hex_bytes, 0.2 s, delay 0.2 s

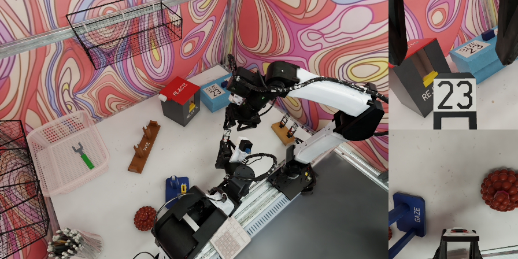R 128 568 414, -35 94 1, 93 34 12, 50. L 110 631 387, -14 2 99, 93 34 12, 27. Camera 805, -1 81 58, 100 1 0

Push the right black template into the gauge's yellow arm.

7CB8128ED7E482D7EB73A8098097FF7EE80B800FFF
